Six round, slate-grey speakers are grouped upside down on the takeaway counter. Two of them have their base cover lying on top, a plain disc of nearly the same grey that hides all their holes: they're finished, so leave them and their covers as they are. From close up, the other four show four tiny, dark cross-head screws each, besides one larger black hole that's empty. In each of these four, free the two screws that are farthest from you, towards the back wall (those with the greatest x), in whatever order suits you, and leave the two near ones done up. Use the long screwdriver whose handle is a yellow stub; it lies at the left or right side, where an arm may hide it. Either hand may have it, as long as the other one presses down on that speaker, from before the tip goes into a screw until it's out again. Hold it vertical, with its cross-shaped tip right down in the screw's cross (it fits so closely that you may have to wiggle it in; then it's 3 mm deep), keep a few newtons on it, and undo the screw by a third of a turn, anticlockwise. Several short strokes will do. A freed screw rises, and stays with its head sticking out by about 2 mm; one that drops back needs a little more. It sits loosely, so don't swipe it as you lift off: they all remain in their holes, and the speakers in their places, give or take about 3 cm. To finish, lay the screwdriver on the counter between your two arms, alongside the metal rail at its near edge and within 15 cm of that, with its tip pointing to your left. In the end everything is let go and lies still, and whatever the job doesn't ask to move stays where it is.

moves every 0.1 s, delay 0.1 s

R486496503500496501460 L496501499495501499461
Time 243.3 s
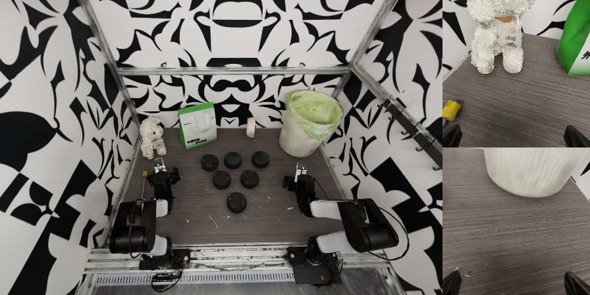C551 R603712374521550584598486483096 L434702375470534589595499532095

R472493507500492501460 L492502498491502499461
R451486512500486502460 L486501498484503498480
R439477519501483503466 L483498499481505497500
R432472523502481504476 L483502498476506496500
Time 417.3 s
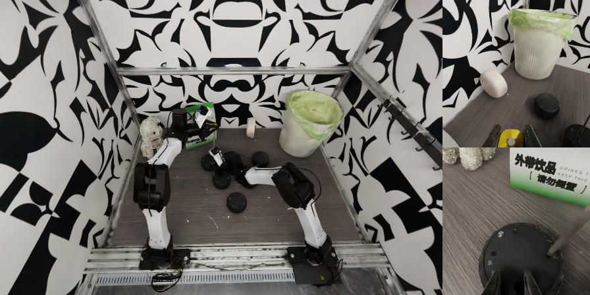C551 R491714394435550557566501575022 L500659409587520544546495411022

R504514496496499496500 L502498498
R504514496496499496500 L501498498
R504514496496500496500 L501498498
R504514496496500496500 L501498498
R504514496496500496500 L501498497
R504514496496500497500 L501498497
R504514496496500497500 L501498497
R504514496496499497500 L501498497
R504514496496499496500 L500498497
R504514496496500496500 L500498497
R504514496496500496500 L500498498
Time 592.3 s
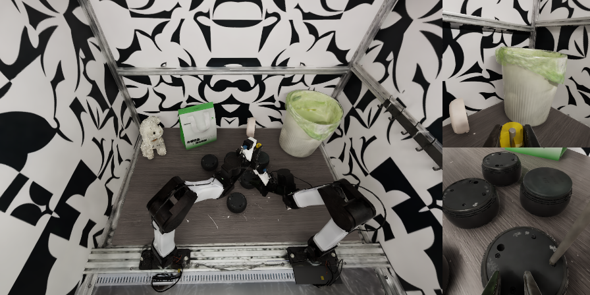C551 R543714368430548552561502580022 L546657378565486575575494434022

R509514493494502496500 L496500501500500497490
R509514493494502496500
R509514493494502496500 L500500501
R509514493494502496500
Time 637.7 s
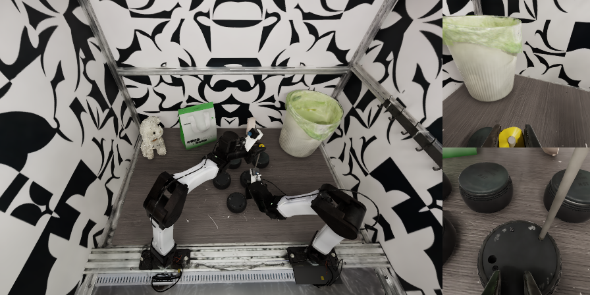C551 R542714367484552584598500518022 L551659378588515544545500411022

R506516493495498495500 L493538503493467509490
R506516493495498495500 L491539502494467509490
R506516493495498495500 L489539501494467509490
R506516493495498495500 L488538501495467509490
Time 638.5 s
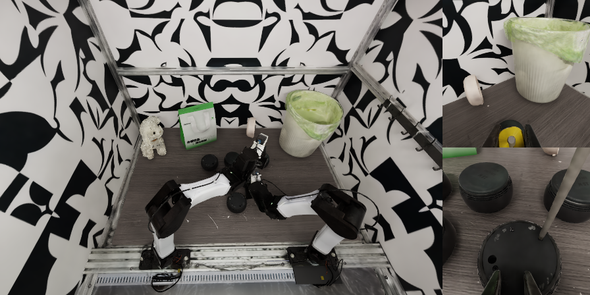C551 R542714367484552584598500518022 L551658378548514586587502451023

R506516493495498495500 L499530496495488507490
R506516493495498495500 L499525497496493505490
R506516493495498495500 L500520497496496504490
R506516493495498495500 L502516496497498503490
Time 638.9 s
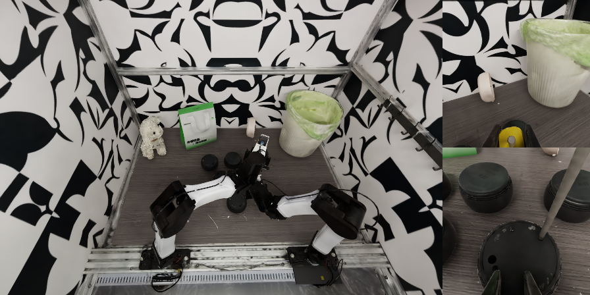C551 R542714367484552584598500518022 L550658378540514591592501460023

R506516493495498495500 L502461495503499495490
R506515493495498495500 L502405495509499486490
R501503498499499499500 L503443494505500493490
R495490504503500503500 L502499492499501501490
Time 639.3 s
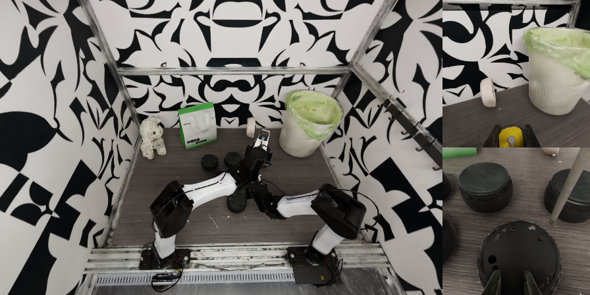C551 R542714367484552584598500518022 L551642380539506592592496462023

R493478506505500505500 L503531491494505509490
R491466509507501507500 L509532495493510512490
R488457505508500509500 L507505493496513507490
R484447501510500511500 L503485489499516503490
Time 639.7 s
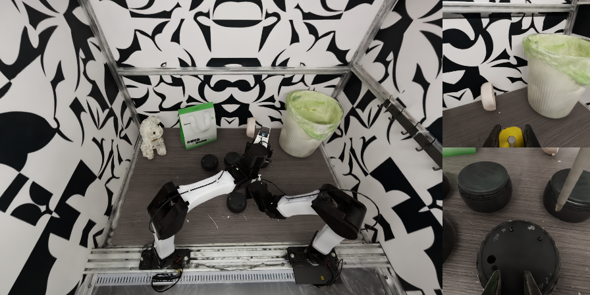C551 R543714366486554583598499518022 L550648379541514590591501458023

R474446490512498515500 L492478476501516500490
R466449480512496516500 L484473462503517497490
R464460472510495516500 L478480451503518497490
R467468469509496515500 L478493448503518498490
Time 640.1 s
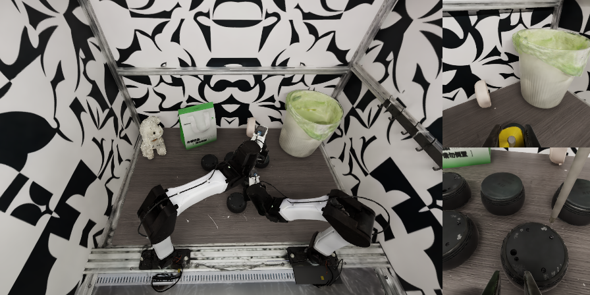C551 R535706359478549584597503524022 L544642372552514584585500447022

R471473467508496515500 L481504450502518500490
R473476466507497515500 L483510451501518501490
R472474466507496516500 L483507451502518500490
R470472466506496517500 L482505449502518499490
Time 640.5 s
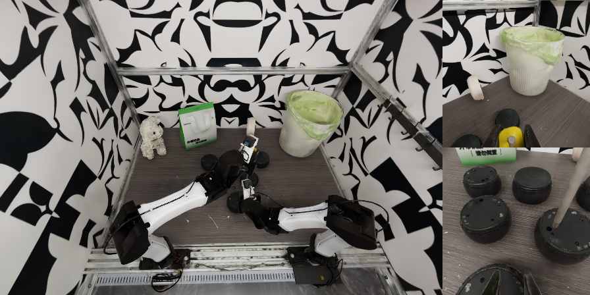C551 R526707345469547583595505532022 L536644358563515576577500436022

R474475474506497517500 L487505456503519499490
R478477482505499516500 L493506463503519499490
R486487493504501514500 L501515474502518500490
R490497499503501512500 L505522480502518500490
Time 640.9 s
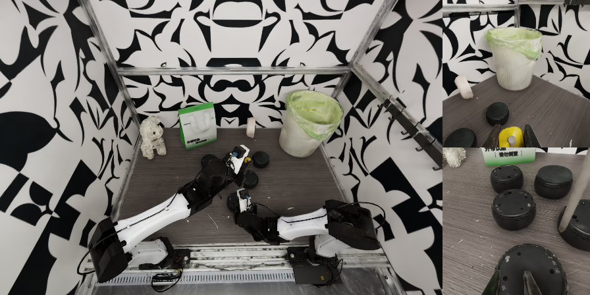C551 R521706336463544582593508537022 L530645348574513566567500426022

R503511500501501502500 L507525484503516499490
R513520497498501493500 L507524485504514498490
R517518496497501489500 L506517486504510498490
R519519496497500487500 L506513488504507498490
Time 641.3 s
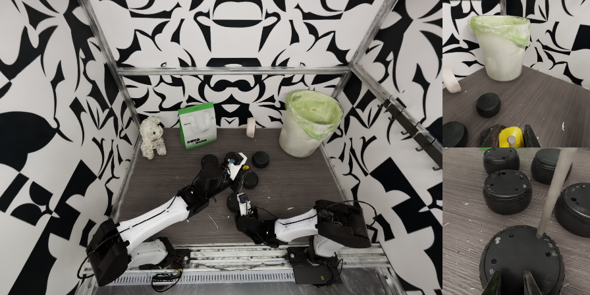C551 R525714336468548581593501536022 L530655345579516559559499420022

R516516496497500489500 L505505491504505498490
R514516496497499490500 L504502493504504498490
R512515495496498490500 L505500493503504498490
R512516495496498490500 L504501493503504498490
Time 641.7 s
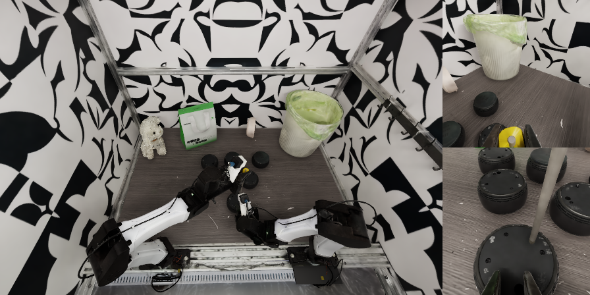C551 R526714336470548582594500535022 L530656345580515558559500419022

R511516494496498490500 L504502493503504499490
R511516494496498491500 L504502493502504499490
R511516494496498491500 L504502494502504499490
R511516495496498491500 L503500495501503499490
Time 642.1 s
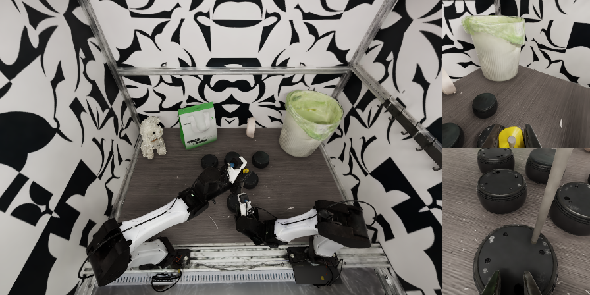C551 R526714336470548582594500534022 L531656344581514557557501418022

R511515495496497491500 L502500497
R511516495496497491500
R511516494496497491500
R510516494496497491500
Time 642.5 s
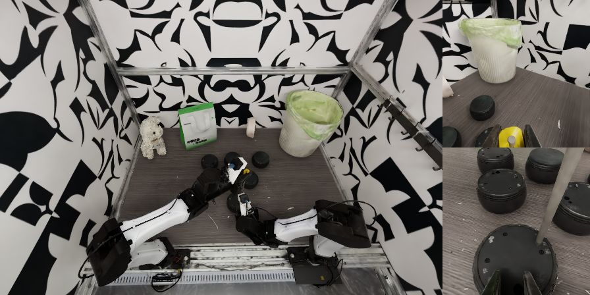C551 R526714336470548582594500534022 L531656344582512555556501417022

R510516494496497491500
R511516494496497491500 L503502498500499501490
R511516494496497491500 L507503497
R511516494496497491500 L508505497
R511516494496497491500 L507506500
R511516494496497491500 L502504503
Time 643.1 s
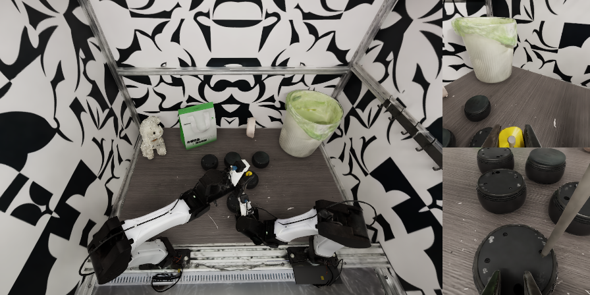C551 R526714336470548582594500534022 L534657341583513553554501416022

R511516494496497491500 L500502503
R511516494496497491500 L499500503
R511516494496497491500 L499499503
R511516494496497491500 L499499503
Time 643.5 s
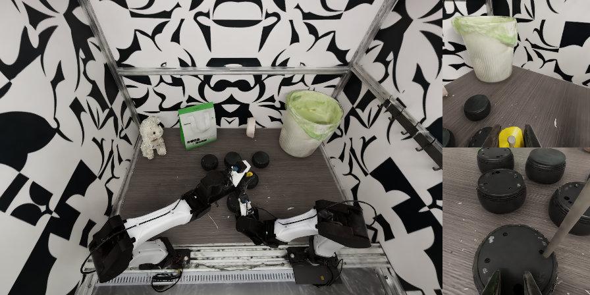C551 R526714336470548582594500534022 L534658342583513554554501416022

R511516494496497491500 L499500502
R511516494496497491500 L499502502
R511516494496497491500 L500504501500499501490
R511516494496497491500 L499514501498500504490
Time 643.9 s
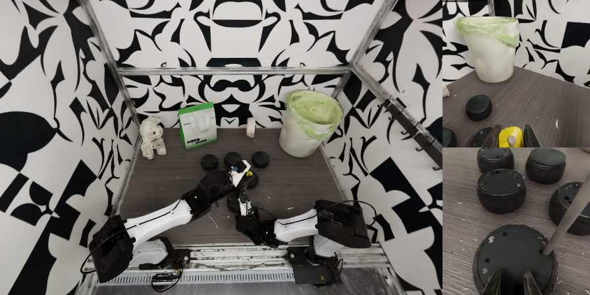C551 R526714336470548582594500534022 L534658342582513555556502417022

R511516494496497491500 L499523500495500507490
R511516494496497491500 L503522501494501508490
R511516494496497491500 L507521503491501509490
R511516494496497491500 L500517510490501504490
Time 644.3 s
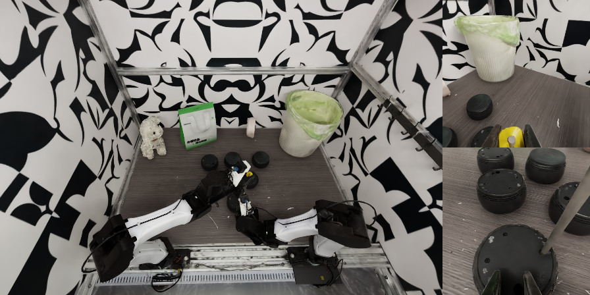C551 R526714336470548582594500534022 L535659343582514555556502417022

R511516494496497491500 L490514515489500499490
R511516494496497491500 L482516503495499497490
R511516494496497491500 L480518491502498498490
R511516494496497491500 L492522478505499506490
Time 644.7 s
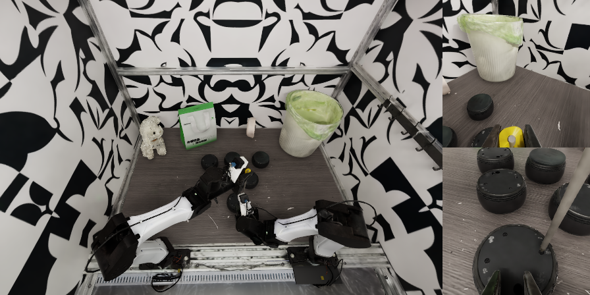C551 R526714336471548582594500534022 L532658345582511556556498417022

R511516494496497491500 L504528476505499514490
R511516494496497491500 L516528488498501519490
R511516494496497491500 L520527499491502520490
R510516494496497491500 L512522517483501514490
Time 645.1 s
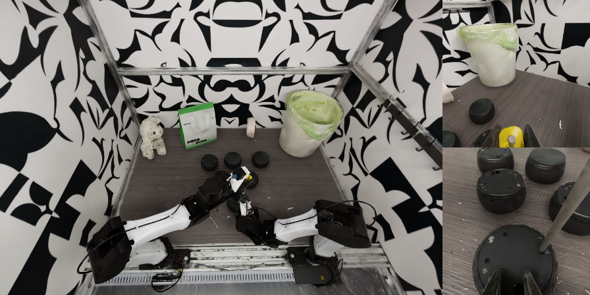C551 R526714336471548582594500534022 L535659340582511556555509417022

R511516494496497491500 L503517526480501507490
R511516494496497491500 L485514521485500498490
R511516494496497491500 L474511516490498492490
R511516494496497491500 L478516494499498495490
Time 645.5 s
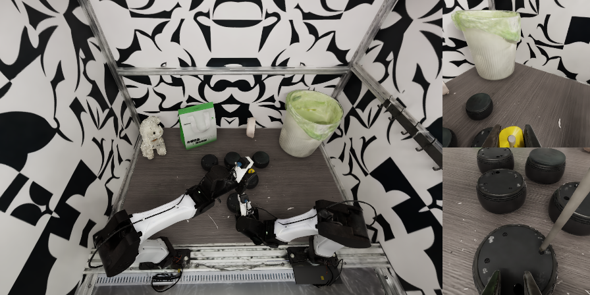C551 R526714336471548582594500534022 L534659346582515555556498417022

R511516494496497491500 L484520478505497500490
R511516494496497491500 L501524473506499510490
R511516494496497491500 L514529473503500518490
R511516494496497491500 L519528490495501520490
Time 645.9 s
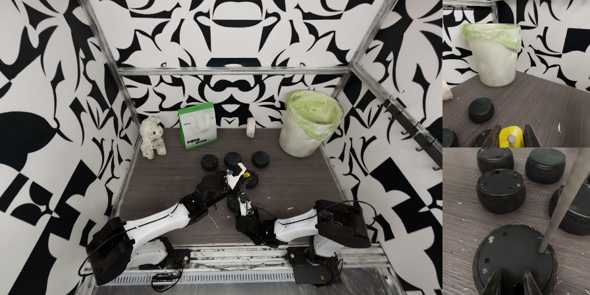C551 R526714336471548582594500534022 L533658339582507557557506418022

R510516494496497491500 L520526504487501519490
R511516494496497491500 L508521517482501512490
R511516494496497491500 L497518520482501505490
R511516494496497491500 L489515518483501500490
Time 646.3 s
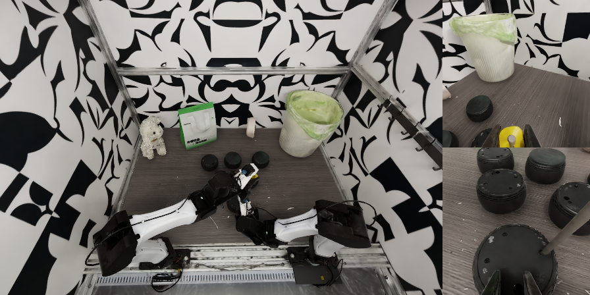C551 R526714336471548582594500534022 L538659342581517556555506417022

R511516494496497491500 L487513509490500499490
R511516494496497491500 L488512500495500499490
R511516494496497491500 L488511495499500499490
R511516494496497491500 L488511495500500499490
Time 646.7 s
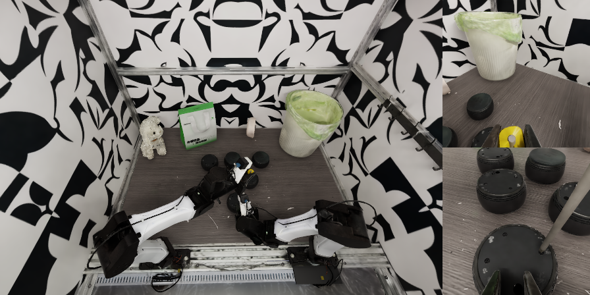C551 R526714336471548582594500534022 L535659345582514556557501418022

R511516494496497491500 L494507494500501501490
R510516494496497491500 L501503492501501502490
R510516494496497491500 L502503494
R511516494496497491500 L501503495
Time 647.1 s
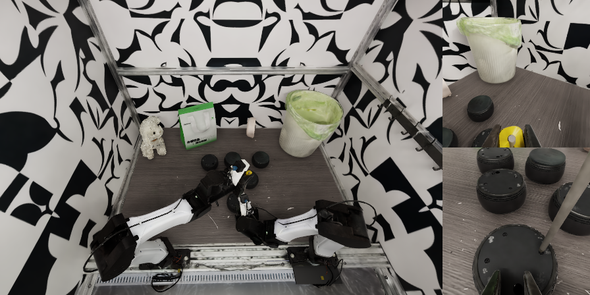C551 R526714336471548582594500534022 L534658343582512556556502417022

R511516494496497491500 L499503498
R511516494496497491500 L498503499
R511516494496497491500 L498503499
R511516494496497491500 L498503499
